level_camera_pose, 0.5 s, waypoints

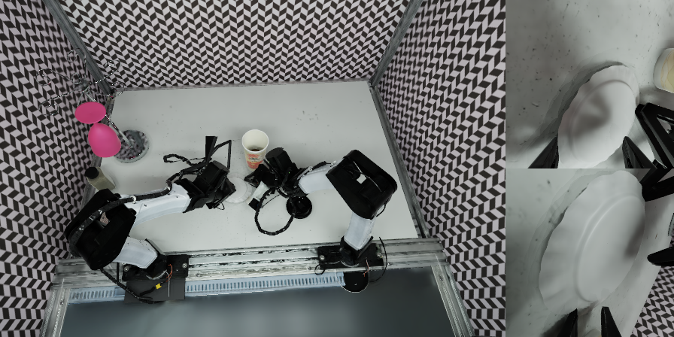R -8 910 425, -72 65 25, -62 -76 21, 17. L -87 893 377, 32 85 41, 74 -49 45, 53. Camera 927, 0 89 46, 100 0 0
R498728356428565525438424521017 L478723344532585541574451545053

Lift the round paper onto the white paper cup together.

R496728354428566521437425521017 L479718348552569550560429536045
